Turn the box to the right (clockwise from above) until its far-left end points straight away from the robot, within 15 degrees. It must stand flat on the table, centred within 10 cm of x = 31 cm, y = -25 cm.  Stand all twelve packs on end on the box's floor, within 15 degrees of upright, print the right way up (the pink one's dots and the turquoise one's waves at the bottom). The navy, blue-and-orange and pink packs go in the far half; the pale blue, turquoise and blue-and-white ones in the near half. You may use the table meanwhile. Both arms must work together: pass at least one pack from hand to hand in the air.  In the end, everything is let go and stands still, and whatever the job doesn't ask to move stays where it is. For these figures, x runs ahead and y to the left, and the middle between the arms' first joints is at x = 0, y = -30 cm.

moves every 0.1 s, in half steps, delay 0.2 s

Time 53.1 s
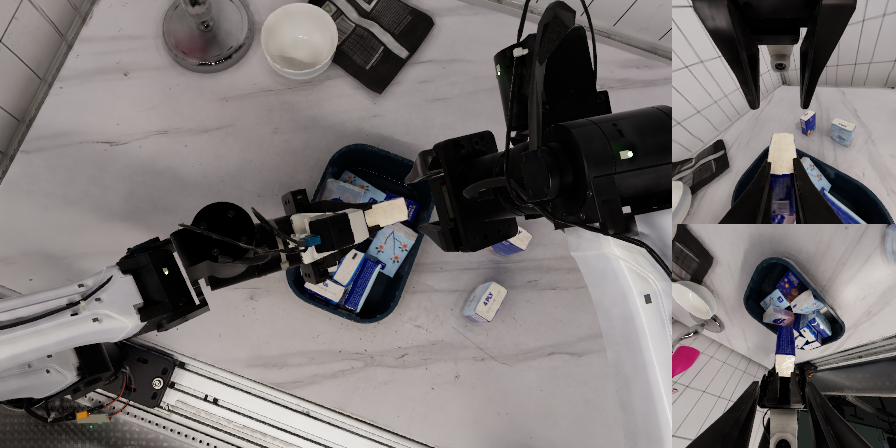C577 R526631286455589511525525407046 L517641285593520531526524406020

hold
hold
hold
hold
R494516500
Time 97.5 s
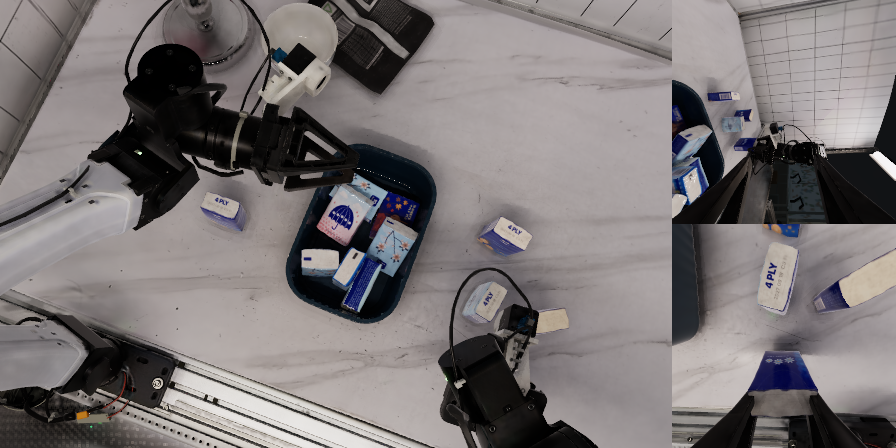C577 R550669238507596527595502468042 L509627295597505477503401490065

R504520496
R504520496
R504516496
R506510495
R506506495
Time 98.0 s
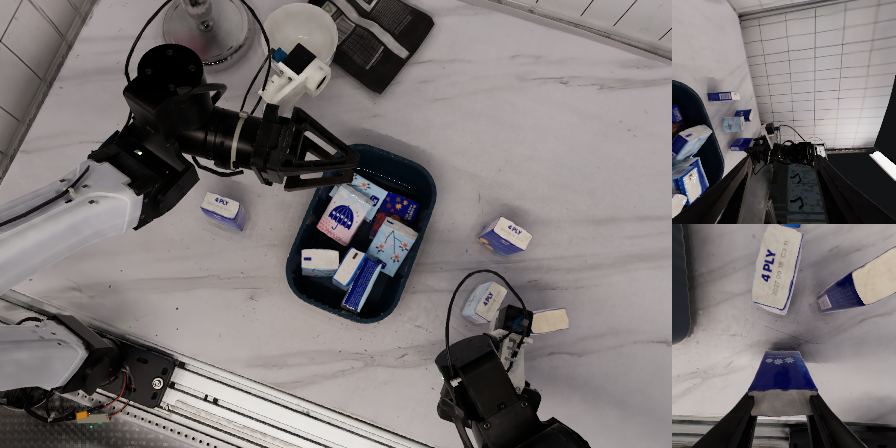C577 R550673238507596527595502468042 L509627295597505477503401490065

R506504495
R507504493
R506504492
R506504492
R505502493
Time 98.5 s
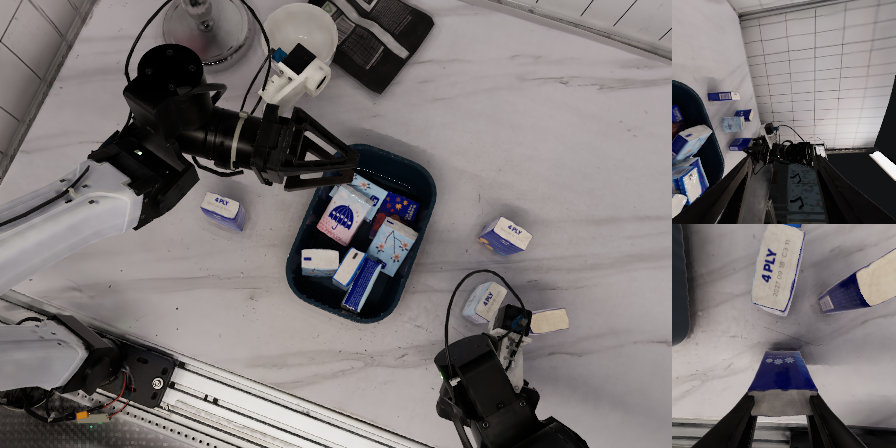C577 R550673239508596528594502467042 L509627295597505477503401490065

R503500494
R503500494
R502500496
hold
hold
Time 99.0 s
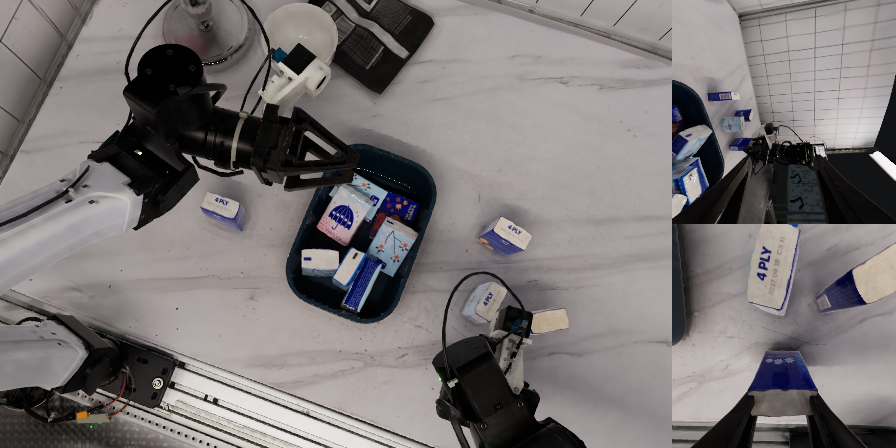C577 R550674238509596527594501466042 L509627295597505477503401490065

hold
hold
hold
R500500500501500501527 L482508501508502512500
R500500500501500501527 L463516501517504525500
R500470500500500500516 L453516500521506532500
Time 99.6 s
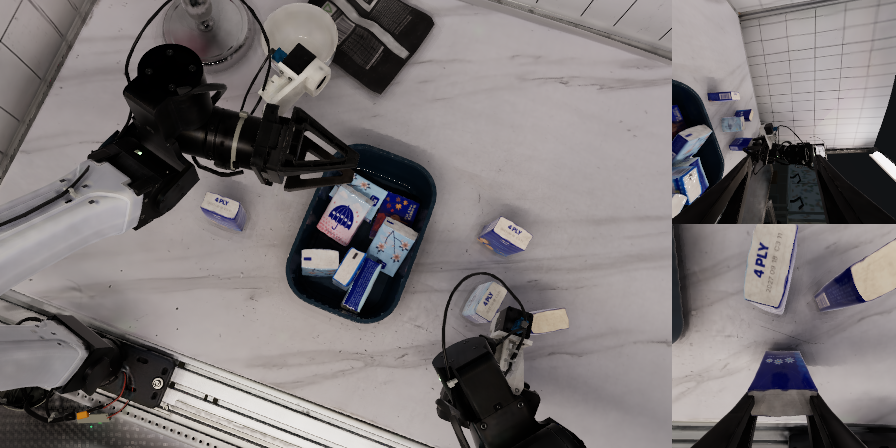C577 R550674238509596527594501466052 L509627295597507477504401490065

R499440501 L452516492524508535500
R498424504 L457530483517510533500
R497422506 L450546481515510540500
R502436496 L443546485517510545500
R496452501499490499500 L437542488522510548500
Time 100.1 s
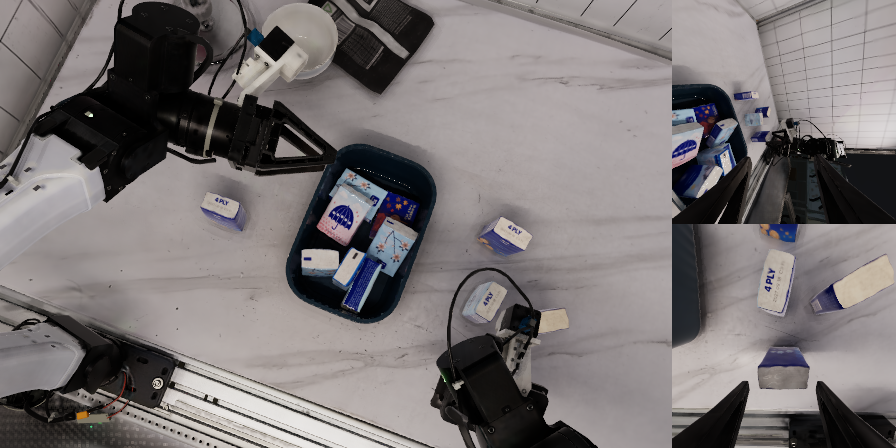C577 R550664239508595529594502466068 L501628296594527478521406475065

R487460512503478500500 L434548487521510549500
R472474526504464502500 L433556483519510553500
R460484537507452502500 L431556485518510554500
R450490546508446506500 L431550487519512553500
R443490553511442509500 L428544490519512553500
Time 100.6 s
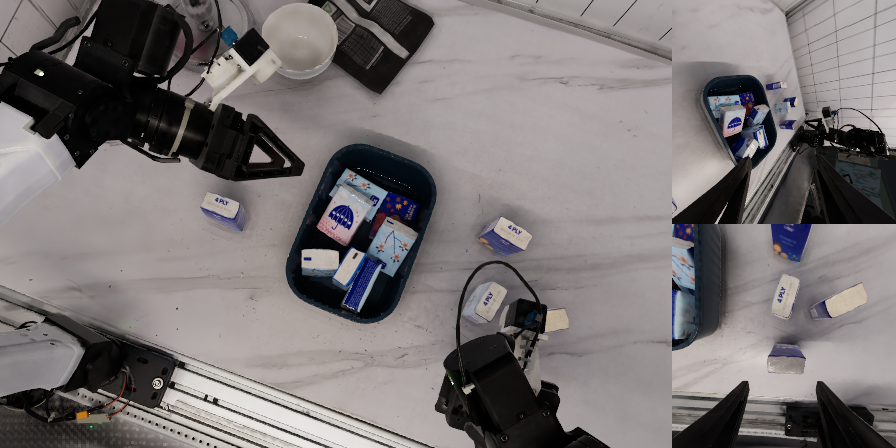C577 R548659240507595529597500477068 L490632296583553483543420458065

R440486558514440509500 L428542493521510552500
R437484561515438511500 L428538493521510552500
R437482564517438512500 L425534493522510553500
R437482564517436512500 L425524493525510551500
R437482564517438512500 L445512494518508538500
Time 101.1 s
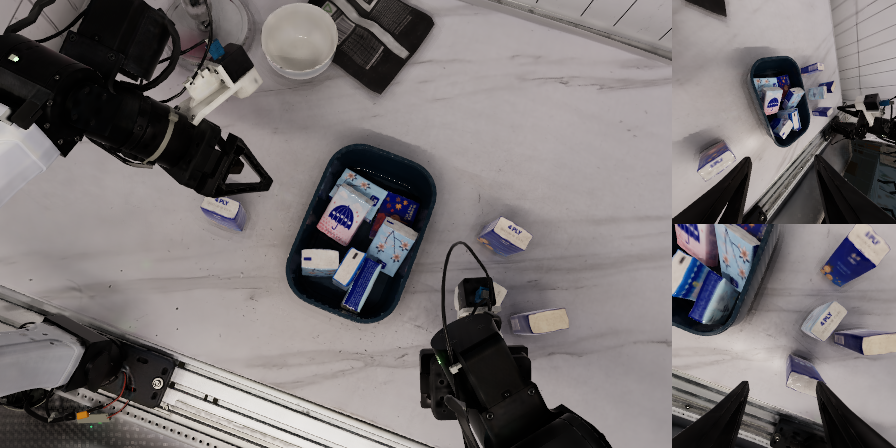C577 R540660247495595532599501511068 L478640296563577489561442446065

R435480563518436513500 L465504492510508523500
R435480563518438513500 L479502492502506514500
R437480564518438513500 L488498492500504508500
R435478563518436513500 L493496493498504507500
R435478563518436513500 L495496491498504504500
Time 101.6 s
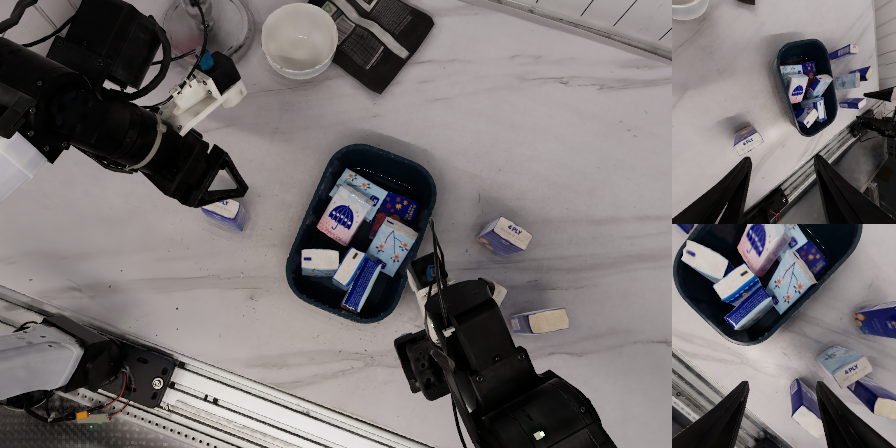C577 R532660255482593531590502544068 L472642297551586494567456440065

R434478561518436513500 L496496493
R437478558518438513500 L497500494
R450480546515452513500 L499500496
R455480539514456515500
R457480537512460513500
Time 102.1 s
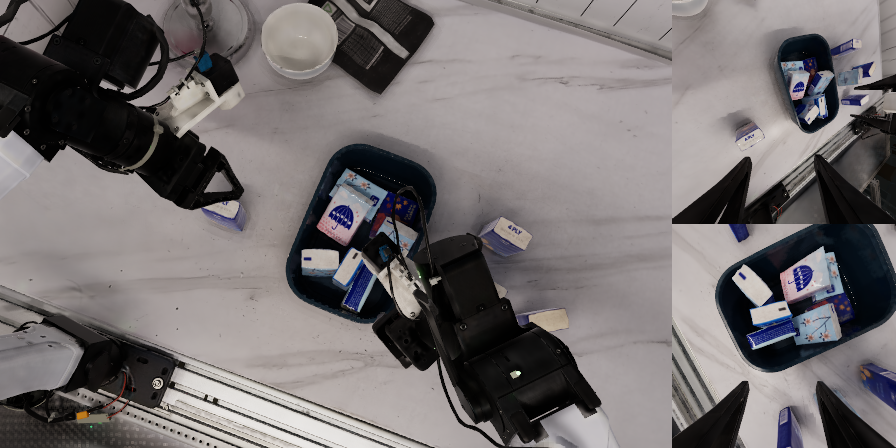C577 R524660264470591527570502571068 L471641296550587493567457440065

R456482538512462513500
R462482535512468513500
R468488527509476513500
R471492524508484512500
R472496523507488510500
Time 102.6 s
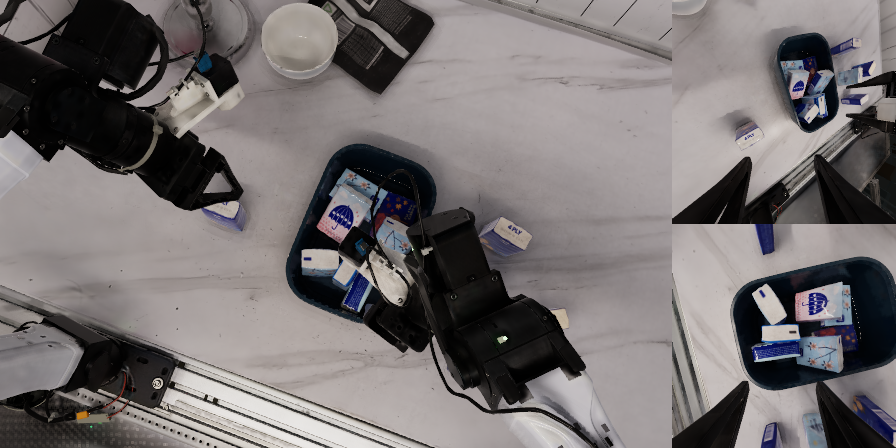C577 R520660268463590524556501583068 L471641296550587493567457440065

R472498523507490510500
R474498524507492510500
R476494522505492512500
R478492518505494512500
R480490513505494512500
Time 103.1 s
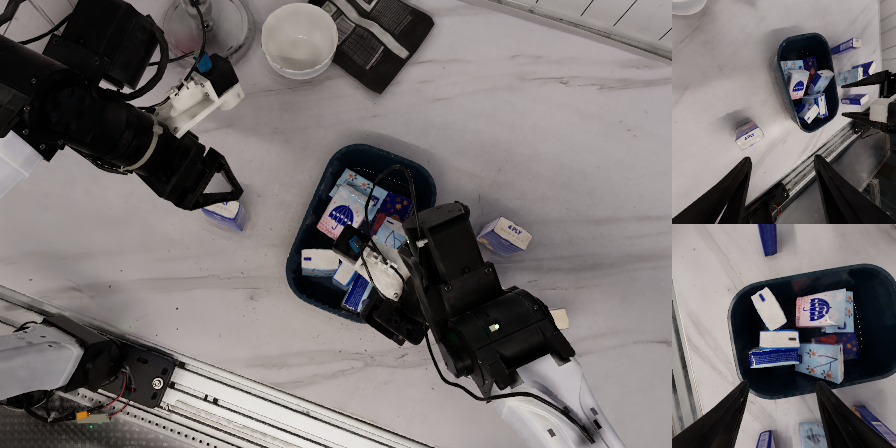C577 R519662269463590524555500584068 L471641296550587493567457440065

R481488515504494510500
R481490512504494510500
R483490511504494510500
R485490511502494509500
R490492509503496506500
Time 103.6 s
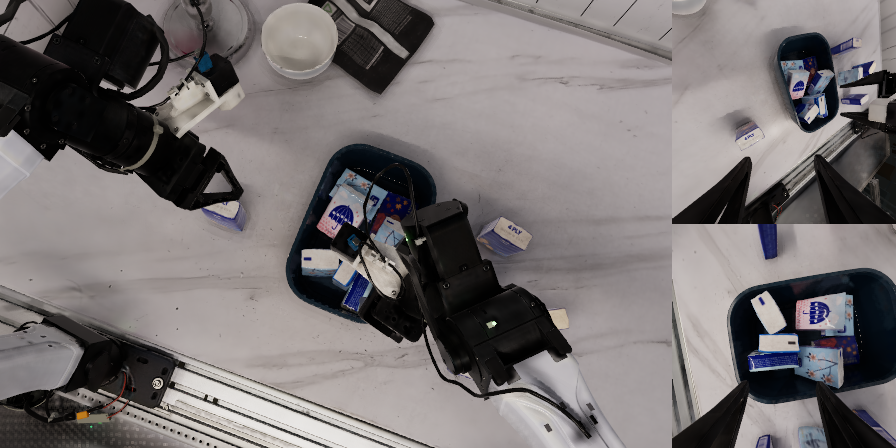C577 R517662270460589524554501584068 L471641296550587493567457440065

R493494507
R497496503
hold
hold
hold
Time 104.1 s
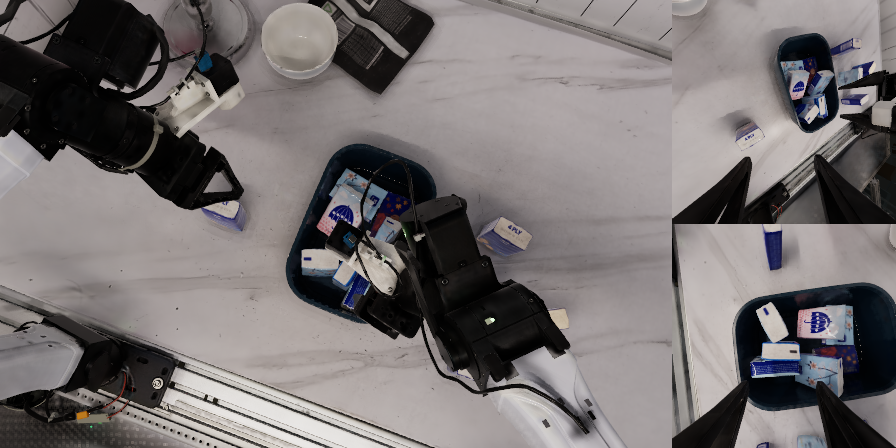C577 R516661271457587524551501586068 L471641296550587493567457440065

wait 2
R491510502
R480520505501498501500
R474538510
R471548513
R474552510
R486542505
R490534504
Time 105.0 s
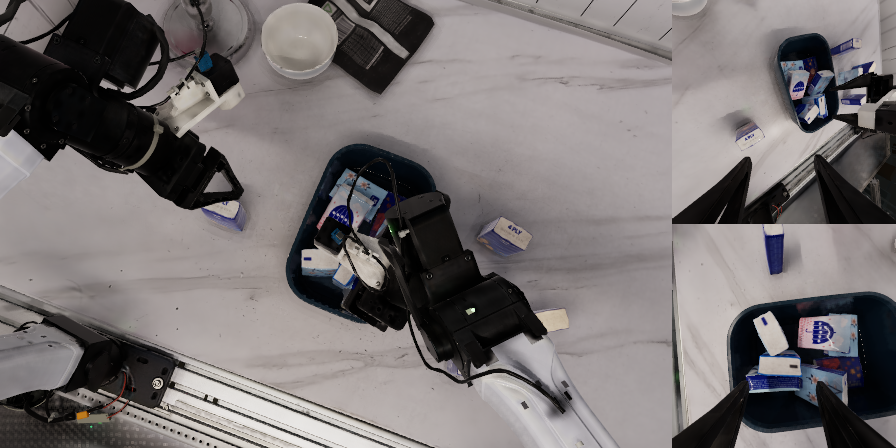C577 R511666274456587524549501587068 L471641296550587493567457440065

R491530502
R493534501
R494536497496504498500
R497532497497504497500
R497532497497504497500
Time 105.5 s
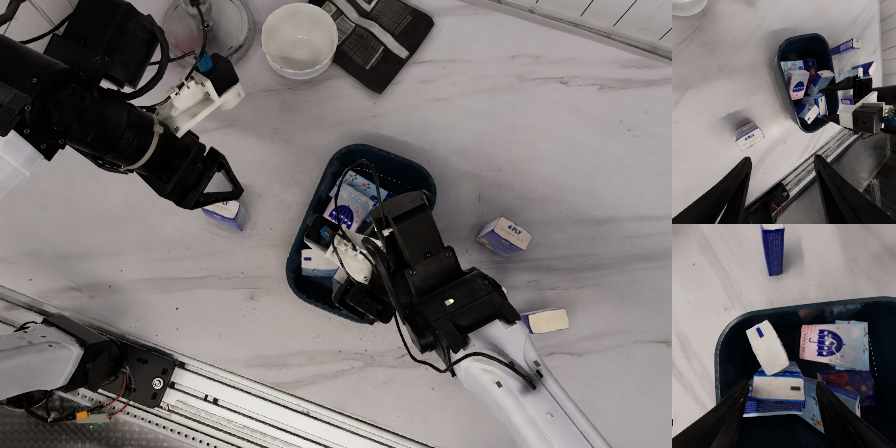C577 R509670276455586525549501587068 L471641296550587493567457440065

R496532496497504497500
R497534497496504496500
R502528493496504496500
R505522493496504496500
R505516493497504497500
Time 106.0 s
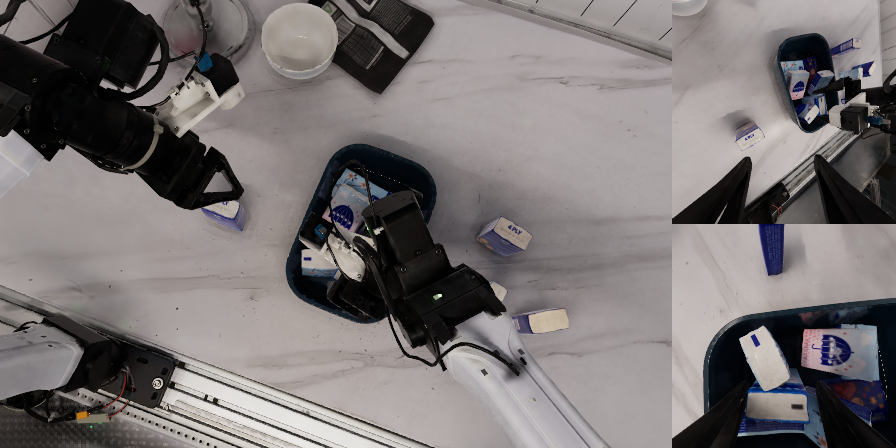C577 R507673276455586524549501587068 L471641296550587493567457440065

R506516492497504497500
R506516492497504497500
R506516492497504497500
R506514492497504497500
R503508494
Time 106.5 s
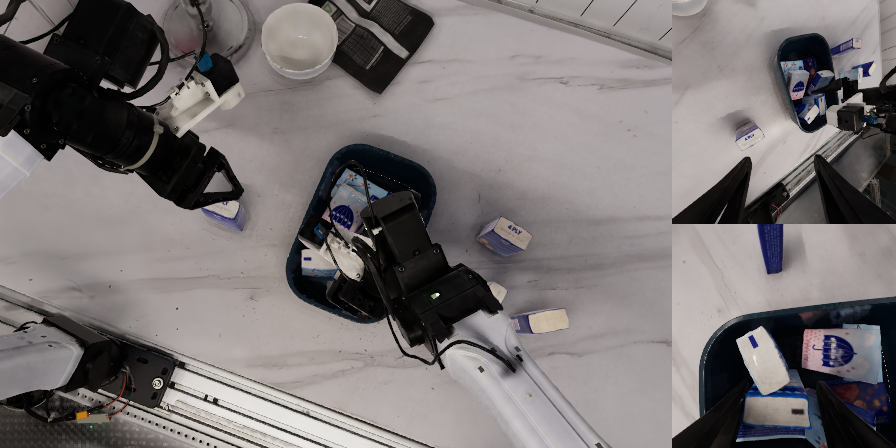C577 R507674276455586524550501587068 L471641296550587493567457440065

R501504499
hold
hold
hold
hold
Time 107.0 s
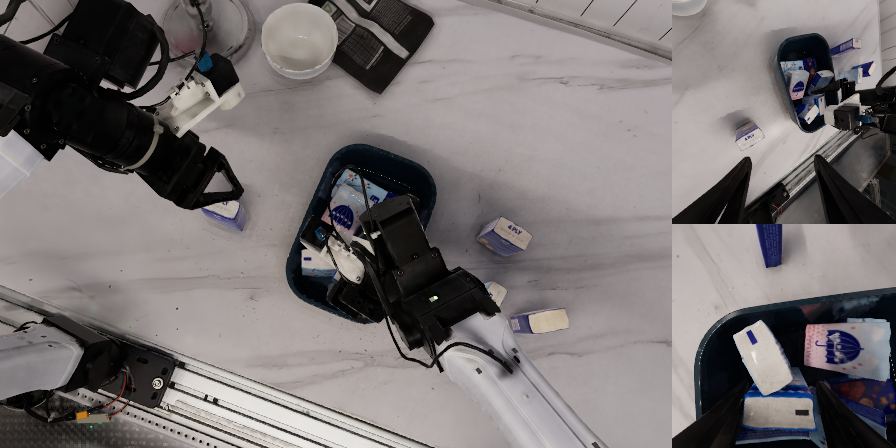C577 R507675276456586525551501586068 L471641296550587493567457440065

R501500499500500500469
R501500499500500500469
R500500500500500500483
R500500500500500500495
R500500500500500500495
R500500500500500500495
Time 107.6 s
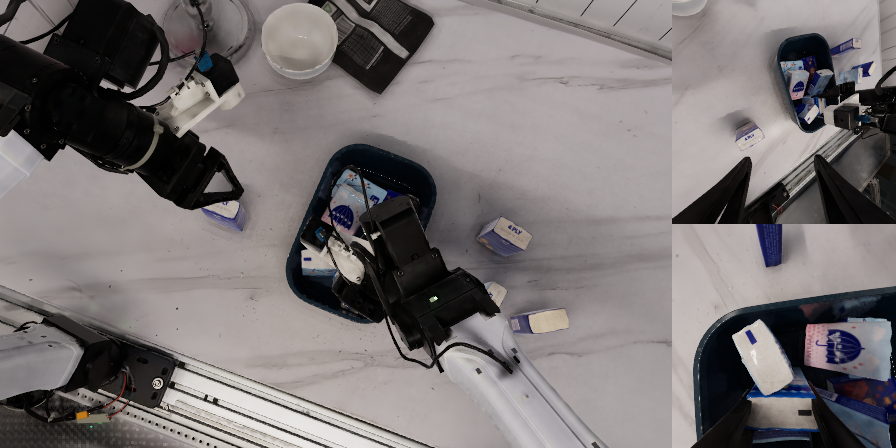C577 R507675276456587525551501586042 L471641296550587493567457440065

R498470491500500500505
R495442486
R495426483
R492402483
R494392484
R495402483
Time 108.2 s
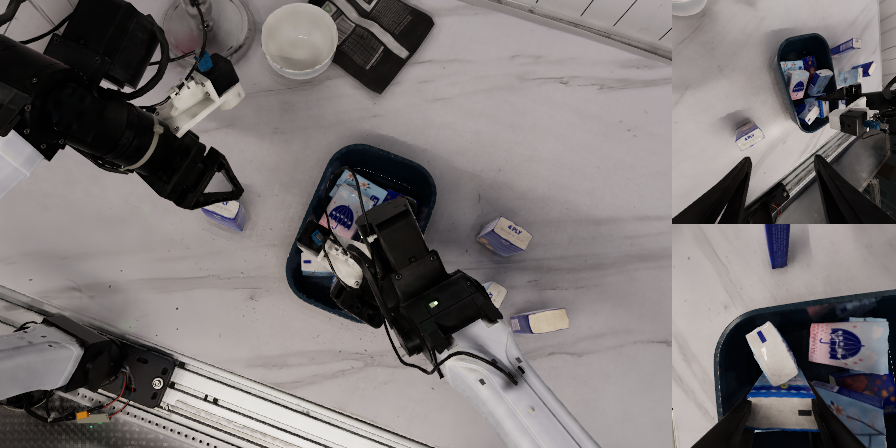C577 R507669273457587523551502586042 L471641296550587493567457440065

R496414481
R498424480
R503434489495506507500
R506436497494510517500
R511446509486514529500
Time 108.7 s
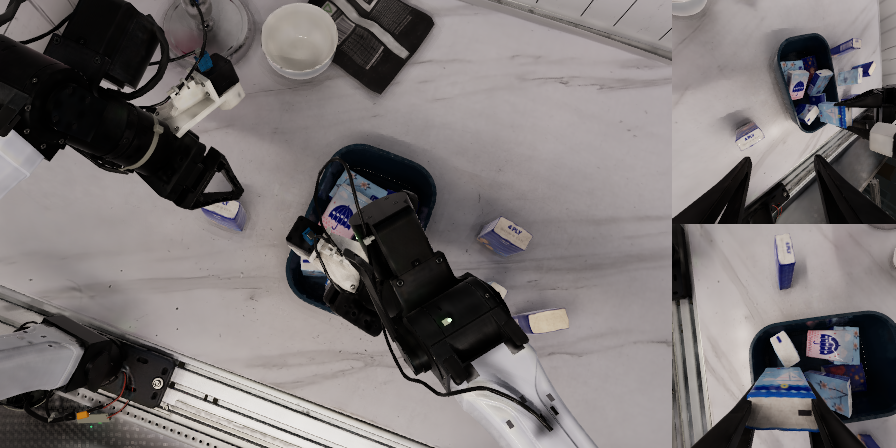C577 R505656271457587524551502586042 L471641296550587493567457440065

R512452519483518540500
R510452526483520546500 L513500502512506489500
R502454526484520550500 L525498504521512478500
R495456527484518553500 L534494504532516467500
R495462527482518554500 L544480509543520461500
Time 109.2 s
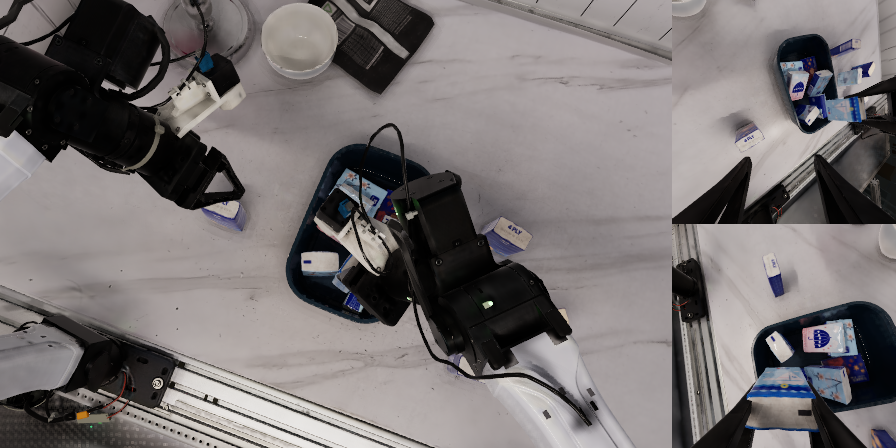C577 R510652275445581521560521577042 L472643296552585493566456439065

R498466527479518554500 L549474512547522457495
R498470527479516554500 L553470516548522455495
R499470528479516554500 L554472518548524455495
R499470528481516553500 L554470518550524454500
R500466530481518553500 L556466516551524453500
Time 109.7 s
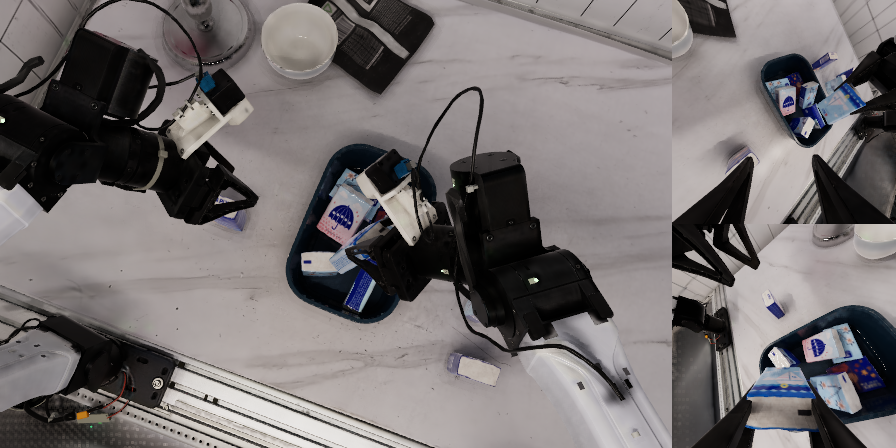C577 R512649280427565523562547563042 L478644295569573503550456425060

R502464531482518554500 L556462516553524451500
R503464533482518554500 L556458516556524451500
R504462534484518553500 L556454516556524451500
R506460536484516553500 L555450515557522450494
R507456537487516553500 L555448515557522450494
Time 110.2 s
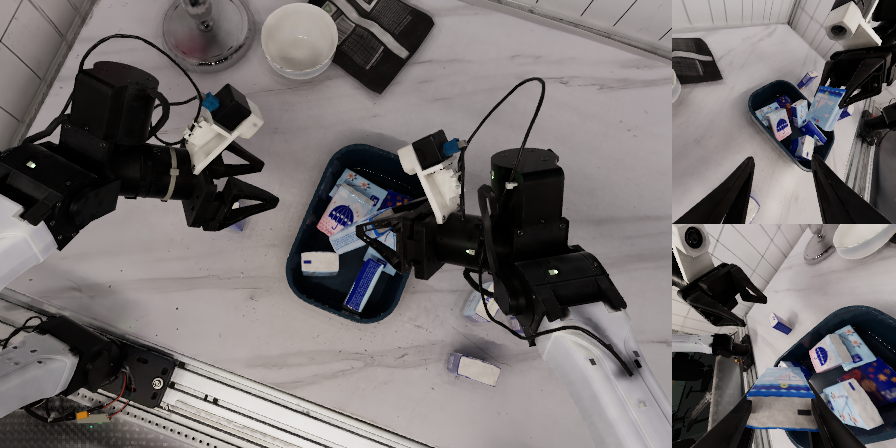C577 R514647286415546527553572544041 L486646296585553508531464412060

R510456537487518553500 L553448513557522450495
R510454537488518552500 L553448513556522448500
R511450539488518552500 L552450512554522450500
R514448542489518551500 L549448509554520450500
R512450530497512538500 L537444507545514461500
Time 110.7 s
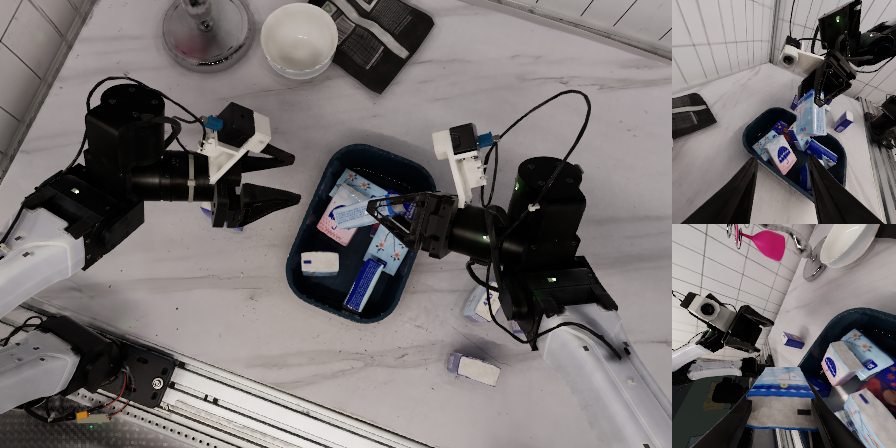C577 R516646291410525536535591524041 L494645298596528506512481403053

R510450526499512534500 L531442504544514462500
R510452523502510531500 L527444502543512463500
R513460523500512530500 L527458500538512465500
R513468518501510521500 L519466496529508473500
R515468519502510520500 L510462496525506480500
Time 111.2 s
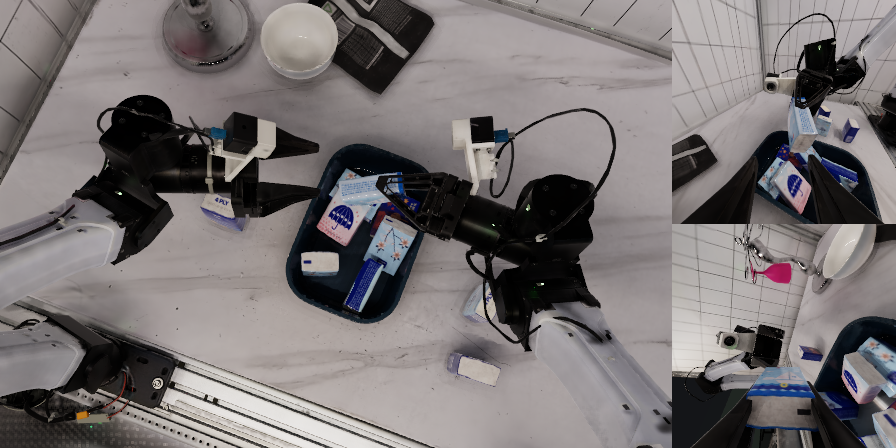C577 R518642296410509543516598513041 L500643300600509501502498400052

R515466522502512520500 L504460496520502484500
R517472525501514521500 L503470497515500489500
R519476523499516523500 L503480497510500493500
R516476518502512517500 L503486497506500495500
R515476513507510510500 L501490499
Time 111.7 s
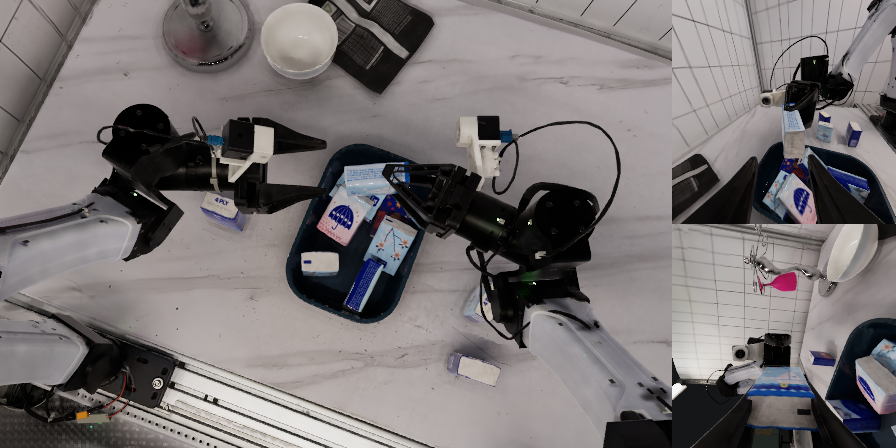C577 R519641298412501547504600506041 L501639299600501499499506400052

R512476510508508506500 L500492500
R511482509510506502500 L501498501
R510486507508506500500
R510488507508504500500
R508490506506504500500
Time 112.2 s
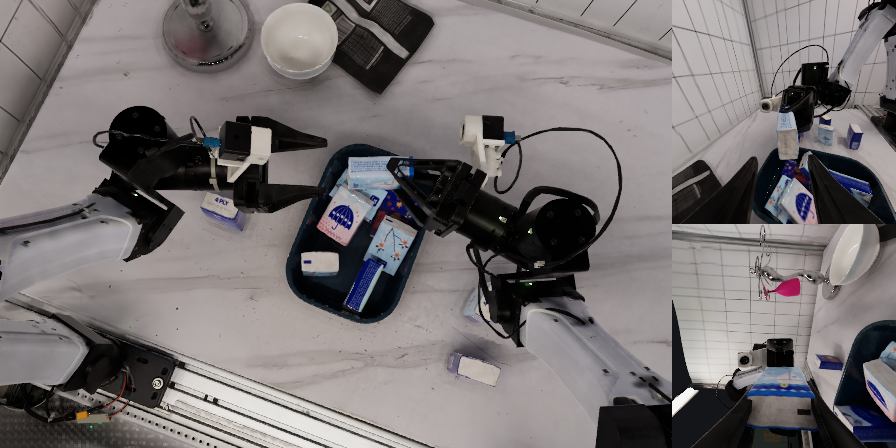C577 R519639299413497549500600506041 L501637299600499499499508400052

R506492503
R503496503
hold
hold
L514504498499498501500
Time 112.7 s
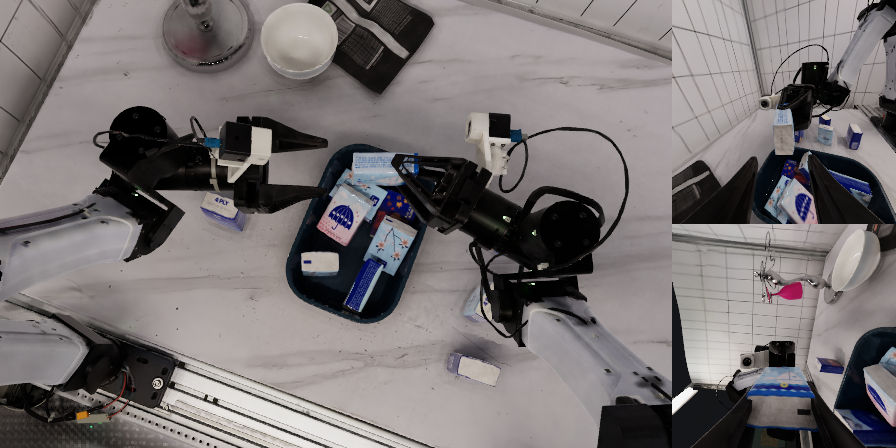C577 R520638300414496551500600508041 L502637299600499499499508400052

L528504495499496501500
L538504497
L538502506499492501500
L535496514501492501500
L535488517503492500500
L532488517504494499500
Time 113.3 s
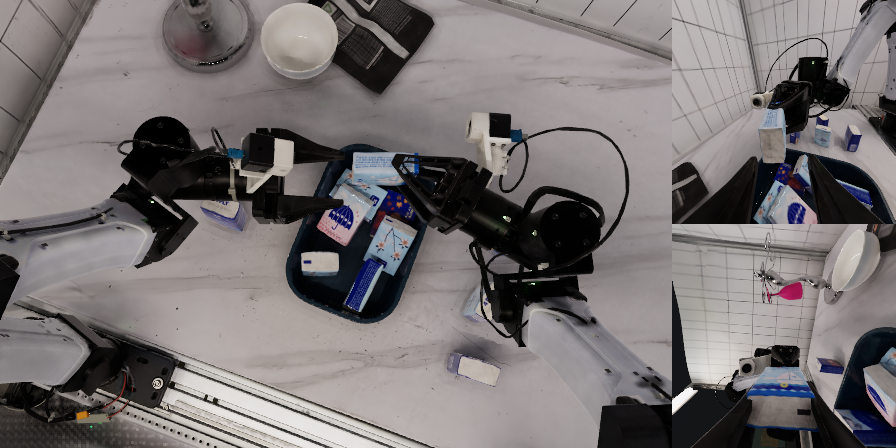C577 R520638300414496551500600508041 L508640296600501498498506400052

L531492515503494500500
L524494514
L521490514
L519490512
L522490512
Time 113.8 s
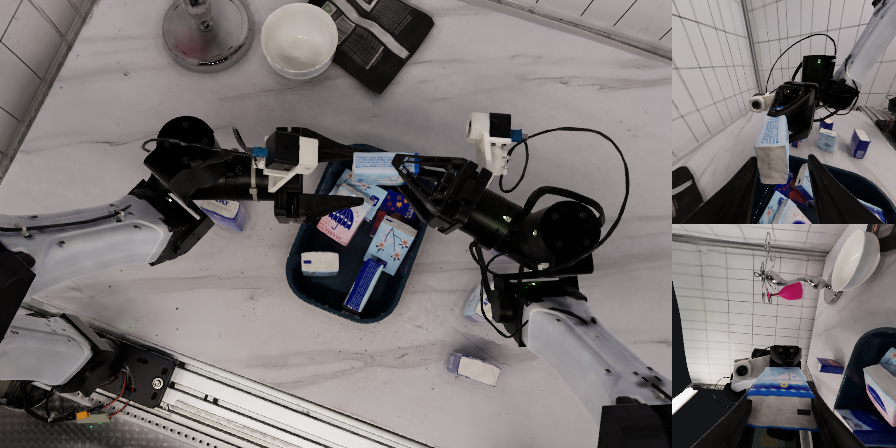C577 R520638300414496551500600508042 L513640297600501500499506400052

L518492511
L514490512
L508490512
L502490511503498497460
L498490510503498497460
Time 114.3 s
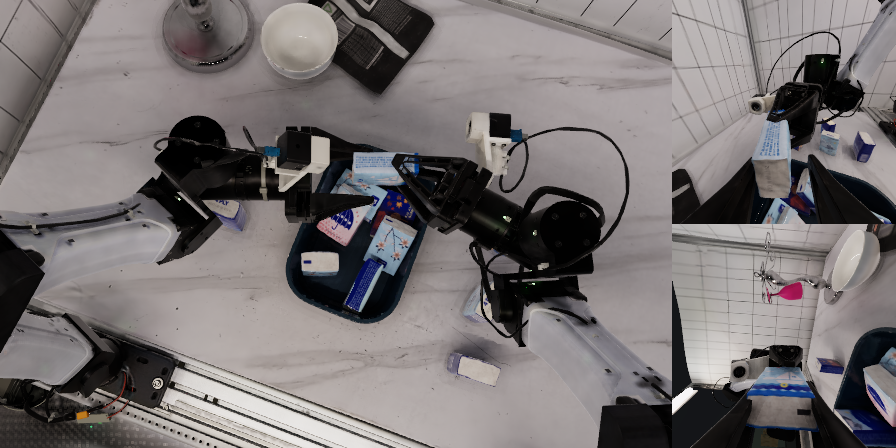C577 R520638300414496551500600508042 L515640297600501500500506400052

L500490508504498499479
L500488500504502499495
L500488500504502499495
L500490500503502497495
L500490500503502497505
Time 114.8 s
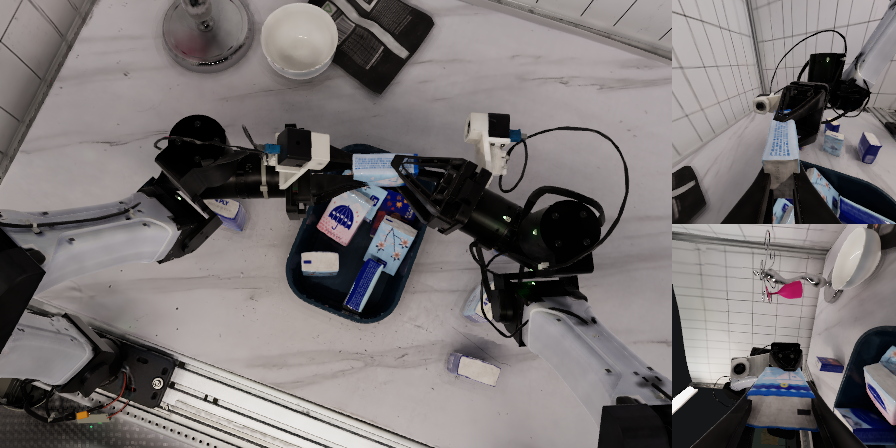C577 R520638300413496550500600508042 L515640298600501503503506400018

L500488500
L500488500
L500490500
L500490500
L500490500
L500490500
L500490500
L501492499
L501492499
L501492499
L500494500
L500494500
L500494500
L500494500
L500496500
L500496500
L501496499
L500496500
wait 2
R500504500500500500526
R499504499500500500526
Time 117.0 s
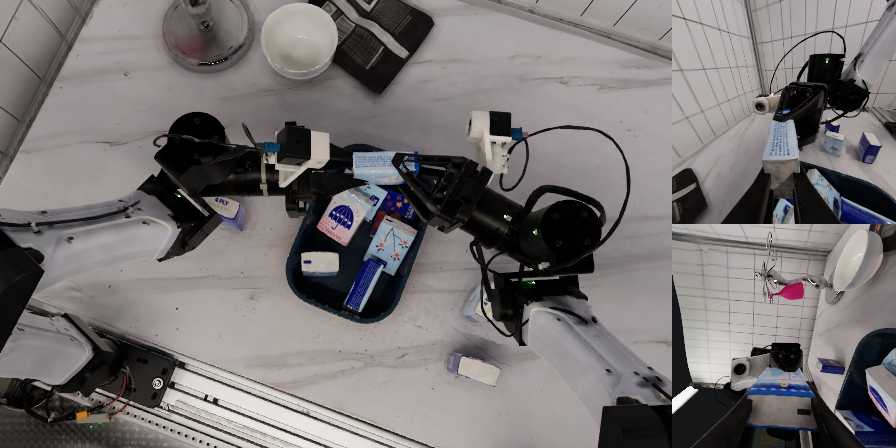C577 R520637300414495550500600509041 L515639299600501502502507400017

R499504496499498499515
R495504491 L499510501
R495504491497494500500 L499512501
R495504491496494501500 L498512504
R521504475496494501500 L498510504
